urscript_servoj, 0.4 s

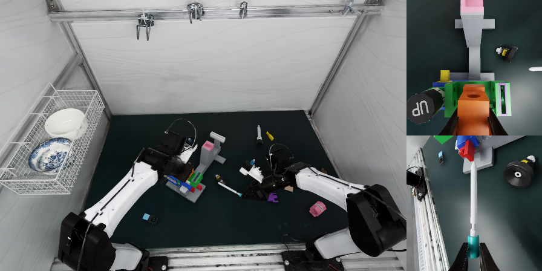R joints 20 84 45 -32 -48 -19, 219 -91 91, -6 76 -65, 72 -41 -55, 12. L joints -29 78 67 -49 3 7, 293 138 175, 40 -28 -87, -58 -81 -1, 30. Camera -129 82 875, 64 -2 -77, -4 -100 -1
servoj([0.3530, 1.4592, 0.7788, -0.5498, -0.8294, -0.3269]) # right
rq_move(220) # right
servoj([-0.5052, 1.3647, 1.1728, -0.8605, 0.0530, 0.1154]) # left
rq_move(169) # left

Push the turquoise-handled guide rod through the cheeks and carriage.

servoj([0.4055, 1.5102, 0.8210, -0.4877, -1.0425, -0.0255]) # right
rq_move(255) # right
rq_move(208) # left
